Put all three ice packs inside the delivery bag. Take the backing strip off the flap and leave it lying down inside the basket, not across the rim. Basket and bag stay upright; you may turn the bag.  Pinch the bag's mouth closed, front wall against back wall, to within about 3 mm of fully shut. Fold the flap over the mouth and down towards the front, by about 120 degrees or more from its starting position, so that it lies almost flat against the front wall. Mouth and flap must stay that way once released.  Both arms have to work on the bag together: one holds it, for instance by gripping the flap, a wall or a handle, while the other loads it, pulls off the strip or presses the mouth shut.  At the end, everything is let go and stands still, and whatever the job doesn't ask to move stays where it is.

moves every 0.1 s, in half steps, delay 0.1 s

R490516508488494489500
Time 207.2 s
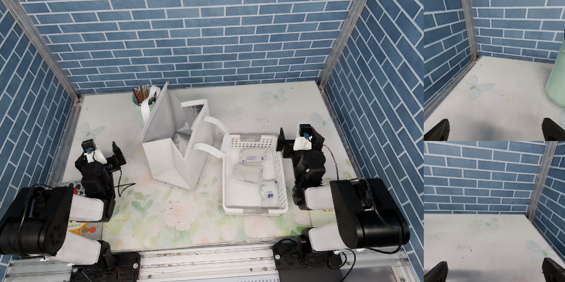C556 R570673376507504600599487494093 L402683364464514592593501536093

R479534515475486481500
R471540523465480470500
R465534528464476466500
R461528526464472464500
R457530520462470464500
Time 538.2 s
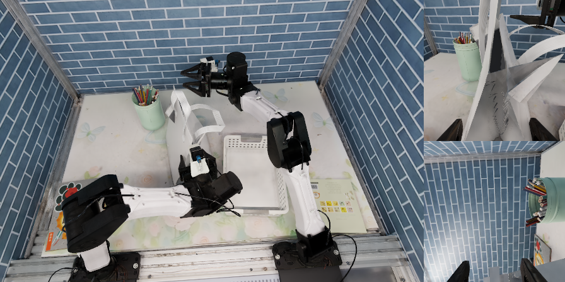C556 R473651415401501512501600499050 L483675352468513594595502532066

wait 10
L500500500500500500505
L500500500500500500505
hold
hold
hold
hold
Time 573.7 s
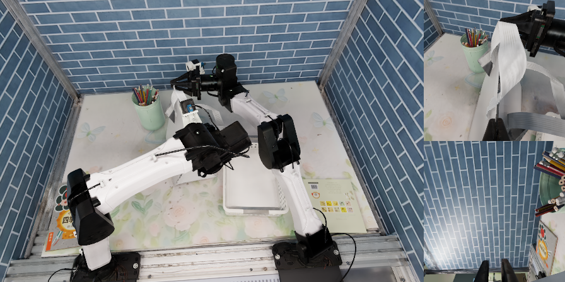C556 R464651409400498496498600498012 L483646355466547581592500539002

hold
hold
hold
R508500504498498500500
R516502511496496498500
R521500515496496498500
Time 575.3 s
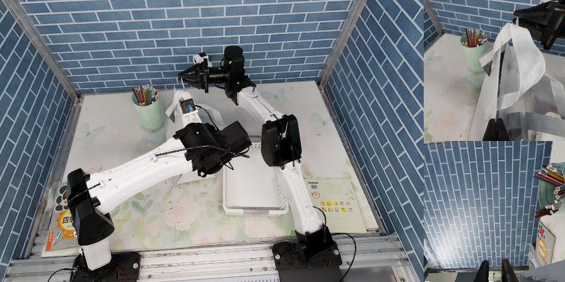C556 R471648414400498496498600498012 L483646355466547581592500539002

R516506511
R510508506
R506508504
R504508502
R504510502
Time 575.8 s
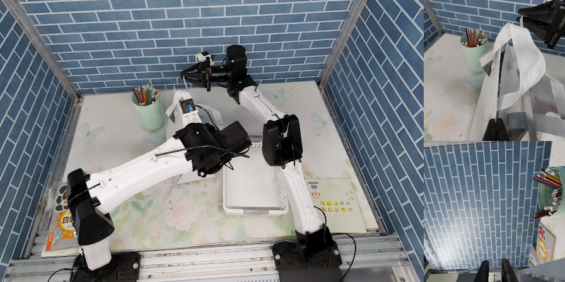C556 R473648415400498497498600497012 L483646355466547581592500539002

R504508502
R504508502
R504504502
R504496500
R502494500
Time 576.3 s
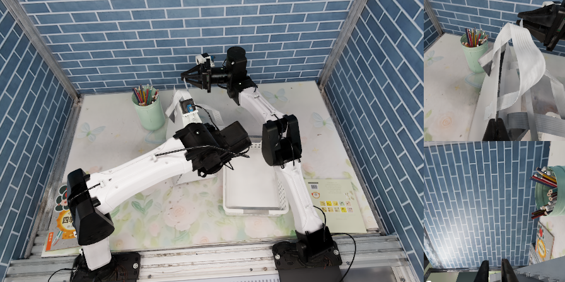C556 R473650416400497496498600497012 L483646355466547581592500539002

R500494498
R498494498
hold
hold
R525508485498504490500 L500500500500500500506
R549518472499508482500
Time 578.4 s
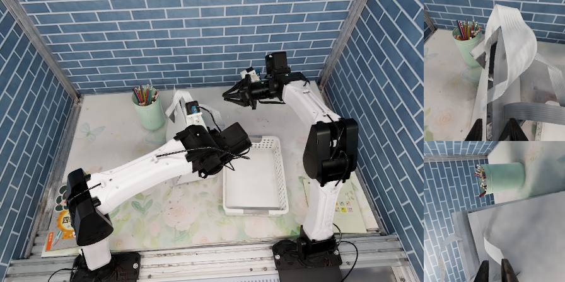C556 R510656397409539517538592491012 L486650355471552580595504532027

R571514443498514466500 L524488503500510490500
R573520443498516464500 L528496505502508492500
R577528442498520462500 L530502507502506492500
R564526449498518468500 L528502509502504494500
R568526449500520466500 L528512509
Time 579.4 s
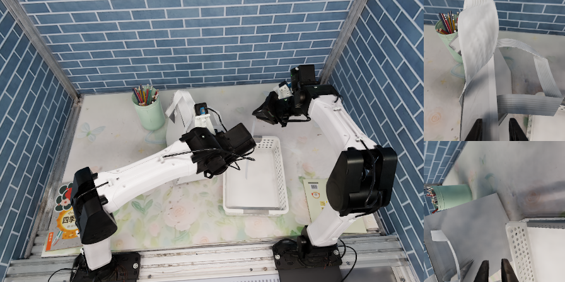C556 R536665383438570536566571477012 L491654356476555580596504526027

R560538461496520464500 L500470498512494497519
R558544463496520462500 L486452491518488499519
R548542460494518468500 L482452491520488501510
R532542463493512470500 L475462479524486503540
R517538471493506472500 L471472471526484503540
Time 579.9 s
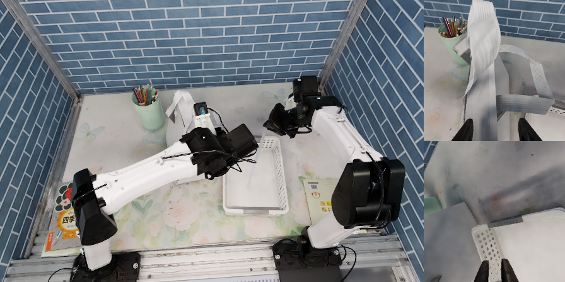C556 R546673378457581539576556467012 L492650354475552582596501529055

R507538470493502476500 L474474467524486503528
R503526472493502484500 L473480471522490503508
R507516478494502490500 L473484479518492503500
R507508482496502494500 L475488481516494505500
R505506480 L479484485514494503500
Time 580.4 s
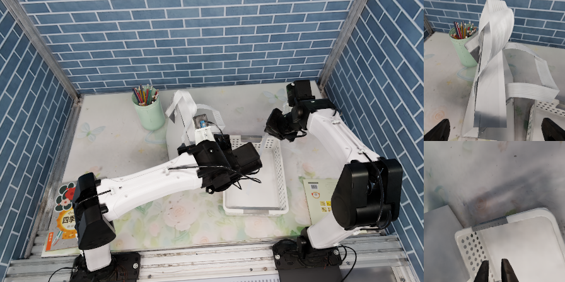C556 R547677377467586538581547465012 L491652348471545585595501532092

R503506480 L481482485514496503500
R503506480 L483484485514498503500
R501504482 L481486485512498505500
R499500486 L483482487512498503500
R498498490 L484476493512498501500
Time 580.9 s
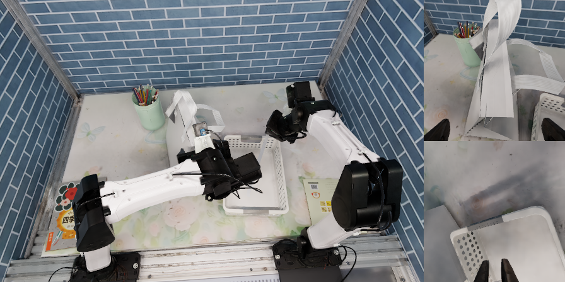C556 R547678375468587538582545464012 L490654346469542586594502533092

R500498492 L482476497510498500500
R500502494 L482474499510498500500
R500502496 L484472499510498500500
L484472499510498500500
L486474499510498500500
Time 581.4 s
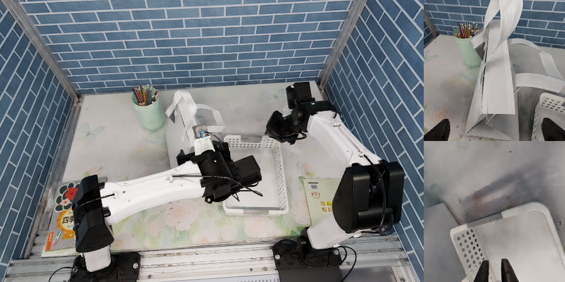C556 R547678374468587537582545464012 L490654345469541586594502533092

L486478499508498500500
L490486500
L494496500
hold
hold
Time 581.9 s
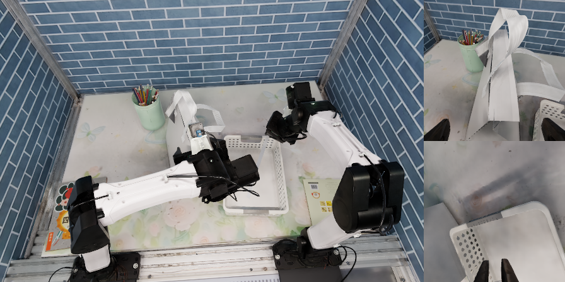C556 R547678374468587537582545464012 L488650345469537587594500534092

hold
hold
R504518496493506486500 L504522500514498497500
R508538492483512473500 L504542500530498495500
R502564496478514459500 L506564500534498498500
R498586506476516453500 L510566504534500498500
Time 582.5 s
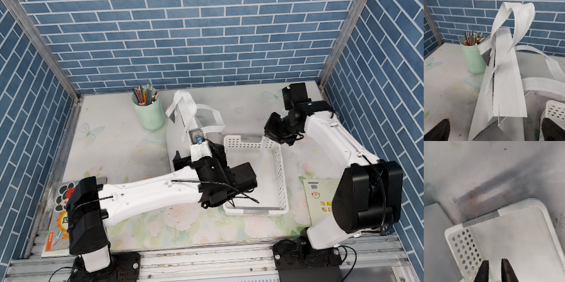C556 R546680373474590534584538461012 L486656344467531589594503534092

R503568512484514463500 L516534509528500493500
R509566512490512467500 L517544513524500495500
R513564515493510470500 L521558513522502499500
R511576517493508470500 L515574519516502505500
R505588514493504472500 L513576527510502506500
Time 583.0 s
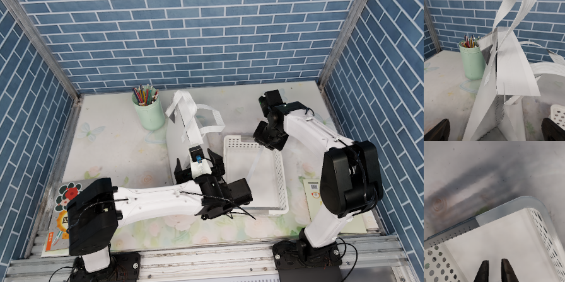C556 R545693372496597525588515455012 L486666344467517593594498533092

R506590502491502476500 L510546535506502502500
R506590492489500477500 L506524542
R508566494491500484500 L498508544504498498500
R506542498494500490500 L492494540504498496500
R508522500498500494516 L499486528504498494495
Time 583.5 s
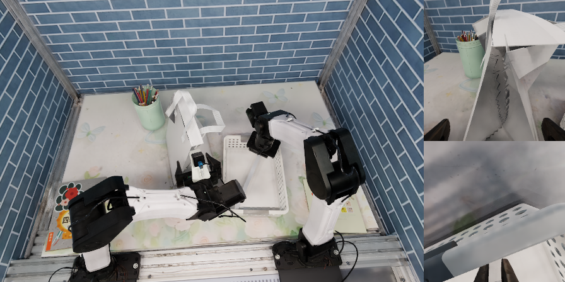C556 R545707372507598519589502455012 L484677348467513593594504533092

R506518500498500494516 L503484518504500494495
R506518498496500494510 L509488512502500494492
R506516498496500494500 L506492508502500494492
R506516498 L504494508502500496493
R504512498 L504494508
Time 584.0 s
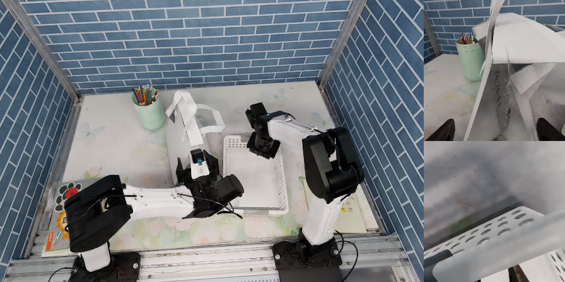C556 R545708372509598519589501455027 L483676350467512594594503533081

R502506500 L504494506
L500496504
hold
L500498502500500498495
L500500500500500498495
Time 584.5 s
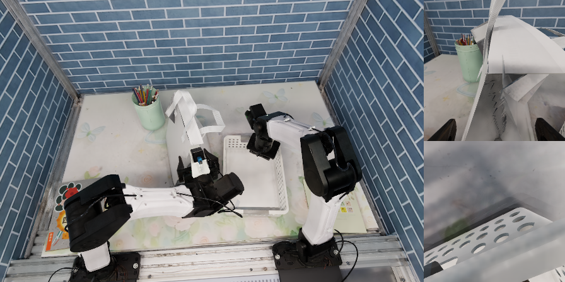C556 R546710372510598518589499455027 L484675351467512594594502533078

L500502500498500500494
hold
hold
hold
hold
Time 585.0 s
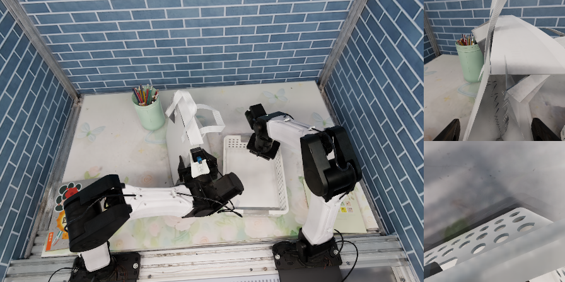C556 R546710372510598518589499455027 L483675351467512593594503533072

L504500502
R503472488496502500500 L504498502500502498495
R505444478492502498500 L504500502500502498495
R507434476492502498500 L504500502500502498495
R507414474494502498500 L502502500500500500492
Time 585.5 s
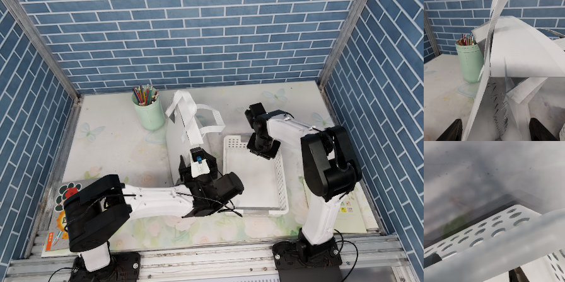C556 R546708371511598515589497455027 L484675351467512594594501533067

R507404470 L500504500498500500492
R507408472498504500500
R505416474502504500500 L500504500498502500495
R505428472502504500500 L500504500498502500495
R503438474504502500500 L502504500500502500506
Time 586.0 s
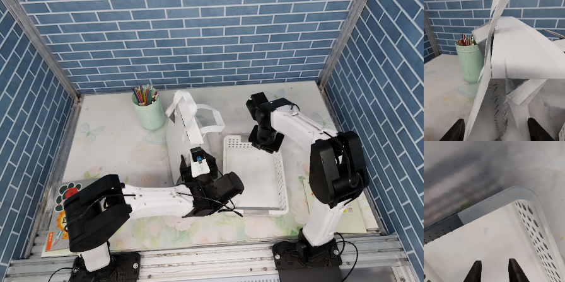C556 R546695369511598514589496455027 L484674351467512594594501534062

R503442480 L500504498
R503446484506502502500
R503450488508502502500
R503454488508502502500
R502456490508502502500
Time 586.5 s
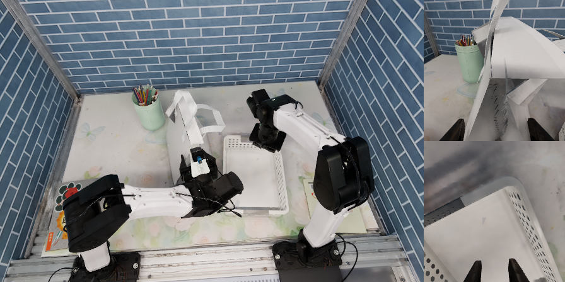C556 R546689366511598515589497455027 L484674351467511594594501533062

R502456492508502502500
R502456492508502502500
R502462494506502502500
R502466494506502502500
R502470494506502502500
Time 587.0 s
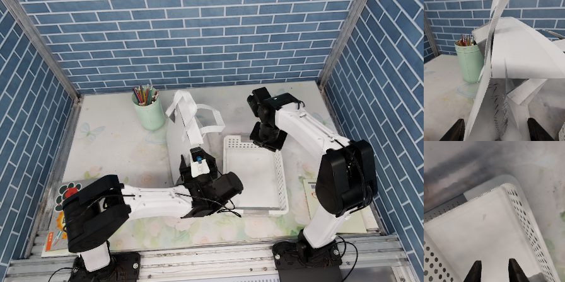C556 R545686365511598516589498455027 L484674351467511594594501533062

R502474494506502502500
R502474496506502502500
R502474496506502502500
R502476496
R502484498
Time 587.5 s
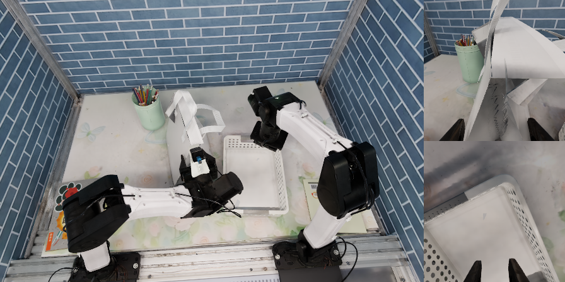C556 R546683365510598518589499455027 L484674351467511594594501533062

R502494500
hold
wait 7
R476488503495490514495
R452474506493480528495
R427456511492472540492
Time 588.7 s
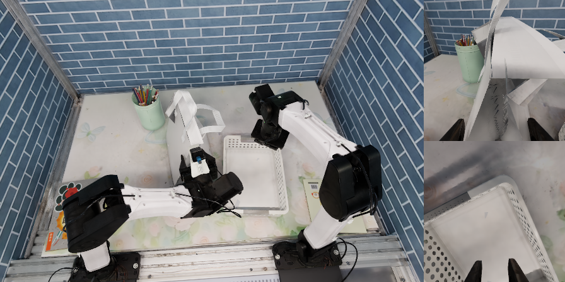C556 R544680365507598520590502456024 L484674351467511594594501533062

R415454512490466548492
R413454510490464550492
R413452510490462550492
R416446508494460552493
R414442508498460552495
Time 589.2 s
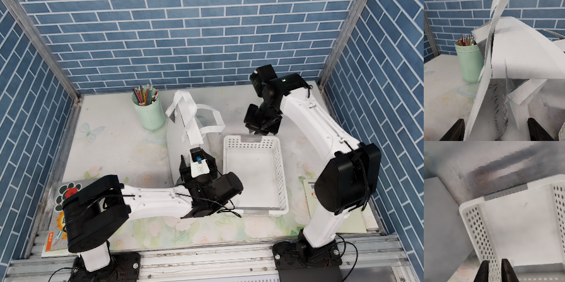C556 R531667370479596519592526472011 L484674351467511594594501533062

R416442506500460552495
R416442508502460552495
R416446508504458552500
R418448508506458552500
R416452506506458552500
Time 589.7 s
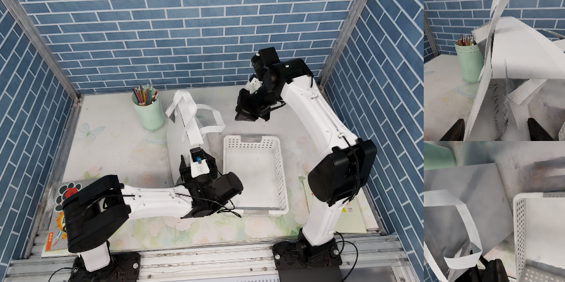C556 R517655374449585516585552492000 L484674351467511594594501533062

R416452506505456554500
R414454506507456554500
R412454506507456556500
R408462504505458556500
R404466507505460558500
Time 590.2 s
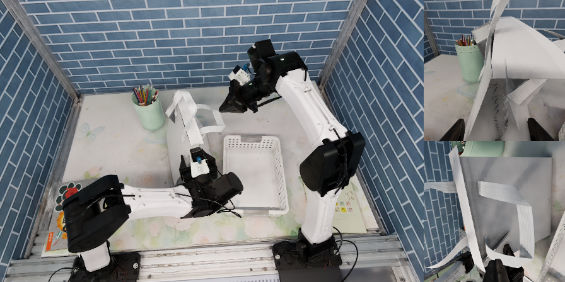C556 R504647376426567505567573510000 L484674351467511594594501533062

R402480505508468548500
R408490504510474539500
R424492502513480529500
R442504495505486520500
R456518492497490514500
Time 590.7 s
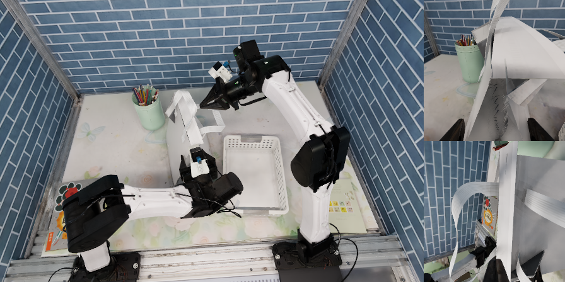C556 R489644377414552497550584523000 L484674351467511594594501533062

R465524488494492510500
R469518485494492510500
R473510485496492510500
R477508485498492510500
R477504485498492510500
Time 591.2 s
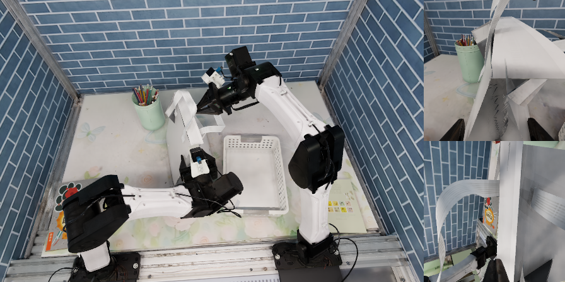C556 R485648375414551494549585521000 L484674351467511594594501533062

R477504483498492510500
R479500483500492510500
R483496485500492510500
R489490487502494510500
R490488492502494510500
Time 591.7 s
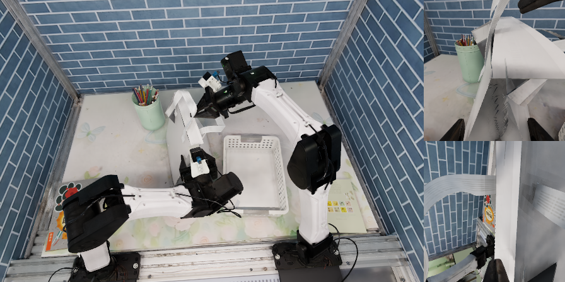C556 R482651374414551493549585520000 L484674351467511594594501533062

R490488490502494510500
R490486490502494510500
R492486490502494510500
R494484492502494508500
R496486494502496506500
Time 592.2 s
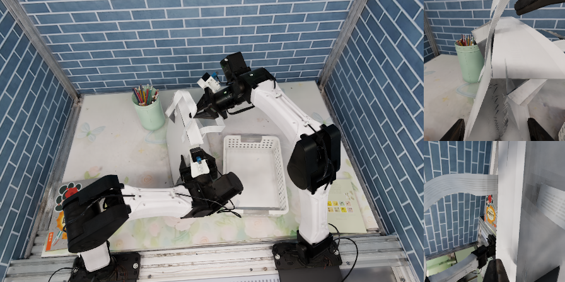C556 R481651373413549491547586520000 L484674351467511594594501533062

R498488496
R500492498
R502496500
hold
hold
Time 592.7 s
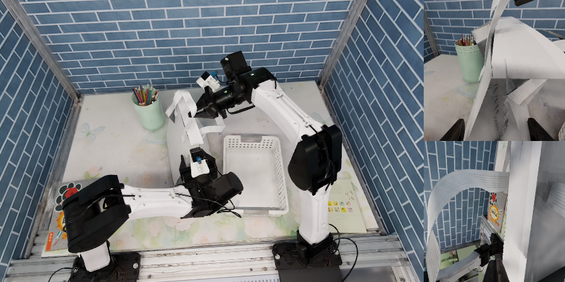C556 R481649372412547490544587521000 L484674351467511594594501533062

hold
R500514506504500500500
R500528510508500502500
R502542508
R502546508504502500500
R502540510
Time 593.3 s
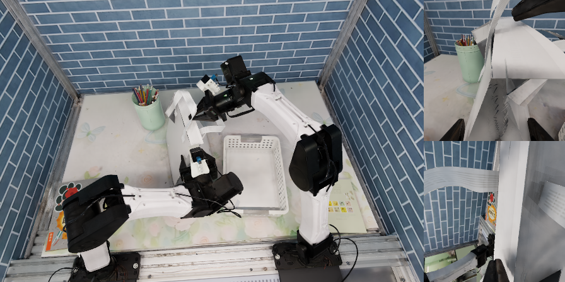C556 R481654372412547490544587522000 L484674351467511594594501533062

R500534510502504500500
R502524510
R496520506
R492516504
R490520502498506498500
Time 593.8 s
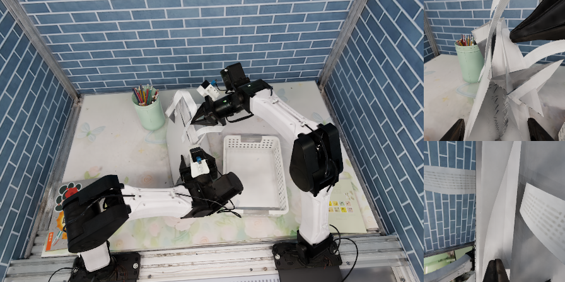C556 R481659373412546491543587523000 L484674351467511594594501533062

R488516497496504496500
R486512495
R488510495498502496500
R484512491
R486512491
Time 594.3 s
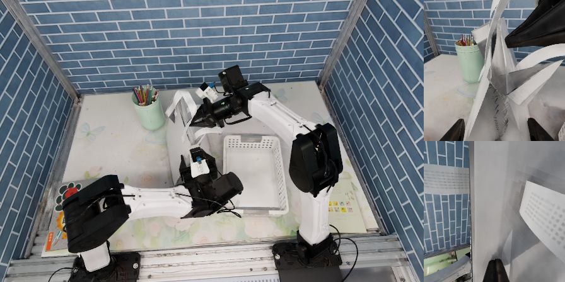C556 R479660372412546491543587522000 L483674351467511594594501533062

R486510493
R488512493
R488512491
R488512491
R488512491
R488512493
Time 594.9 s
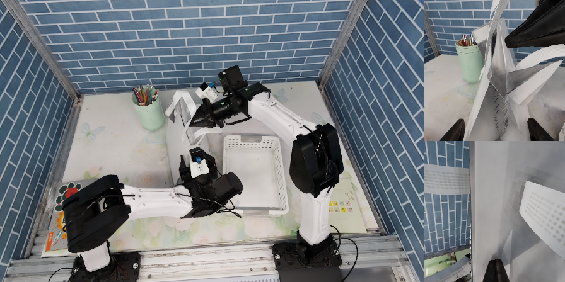C556 R479660372412546492544587522000 L483674351467511594594500533062

R490512494
R492512494
R492512494
R492512494
R492512494
R492512494
R492512494
R492512494
R492512494
R492512494
R492512494
R492512494
R492512494
R514506491494494498500
R535500490494492498500
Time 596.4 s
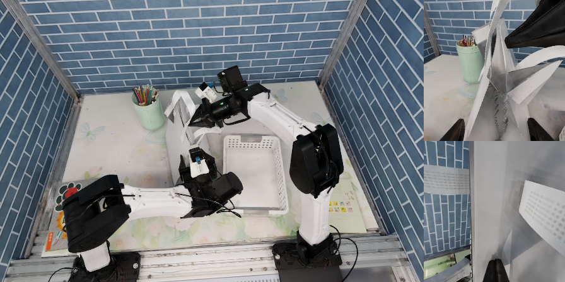C556 R479660372412547493544587522000 L483674351466511594594500534062

R553492490490490496500
R564484491486492497500
R576464502488494499500
R585460514488498499500
R579458516488500499500
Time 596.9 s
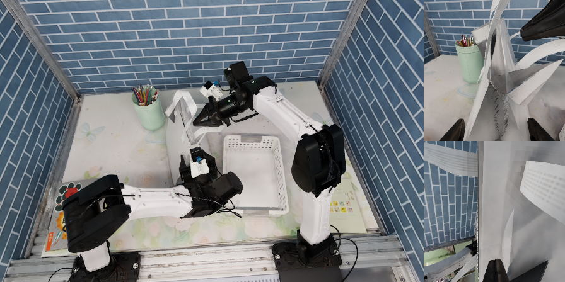C556 R486655370413548488544587523000 L483674351467511594594501533062

R561468517490500500540 L500500500500498498509
R547486516488500497540
R539496518488500497540
R535498520490502500517
R533500520490502500509
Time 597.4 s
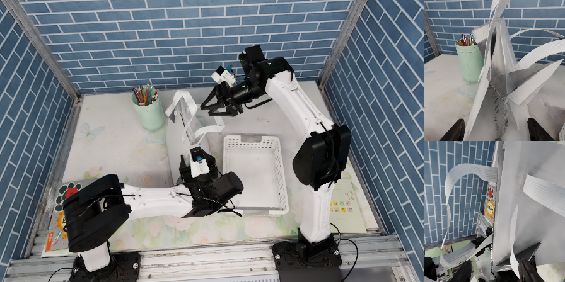C556 R494645374413548489544586525050 L483674351467512594594501533062

R531500519490504500500
R527502521492502502500
R527504519492504502500
R527504521492504502500
R527504521492504502500
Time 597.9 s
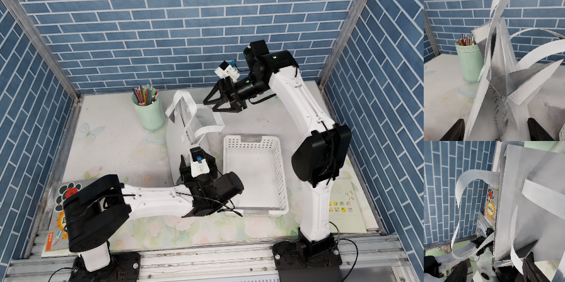C556 R496643376413548490544586526054 L483674351467512594594501533062

R523504521492502502500
R521512517492502502500 L500498500502500498514
R517516513490502502500 L500500500
R518518511490502502500 L498496500504498498496
R518518511490502500500 L494478502510494496492
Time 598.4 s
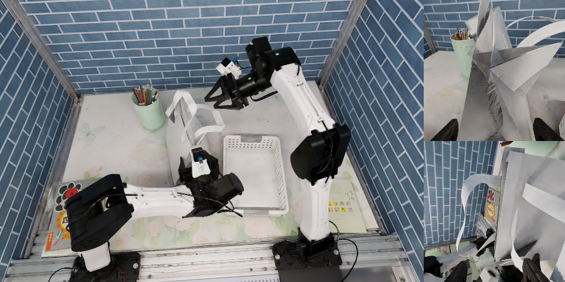C556 R497641377413548491544586527054 L484678351469515594595504531073

R518518511490502500500 L496474502510494494492
R516516511490502500500 L496474502510494494495
R510510508494502502500 L496476500510496494495
L496476502510496494506
R498492498 L496476502510496494500
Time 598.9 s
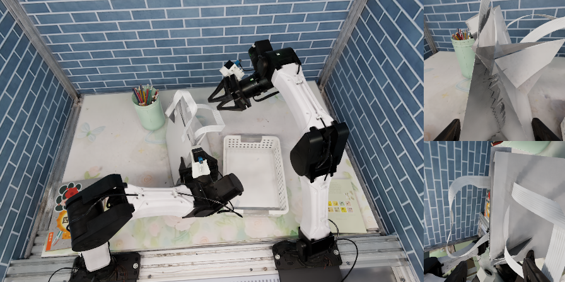C556 R500644378413548490545587522054 L484678351468515594595505531071

R498494498 L496476500508496494500
R500496498 L496478500508496494500
R500496498 L496480500506496496500
L496482500506496496514
L496484500
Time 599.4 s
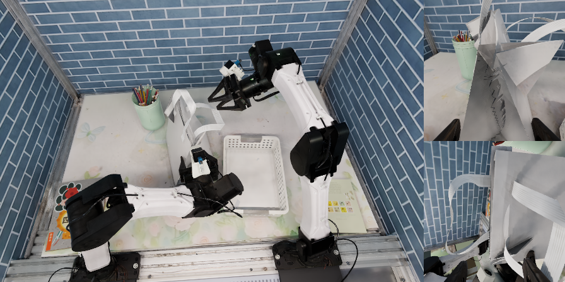C556 R499644378412547490544587521054 L484677351468513594595503532073

L500492500500500500495
L504508500494502502492
L508518500492504504492
R500496498 L506520500492504504500
R500494498 L504524500492504506500
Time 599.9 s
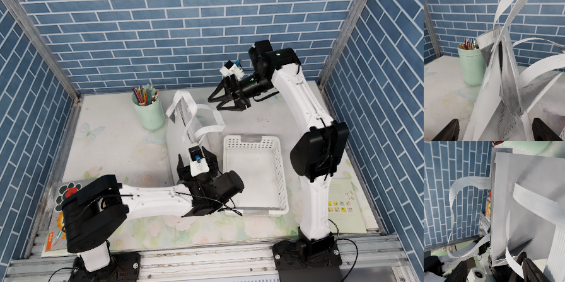C556 R499644378412547490544587521054 L483672351465509593594498535072

R500494498 L504524500492504506500
R500494498 L504522500492504506500
R500494498 L502518500494504504500
R500496498 L502514500496502504508
L500508500498500502508
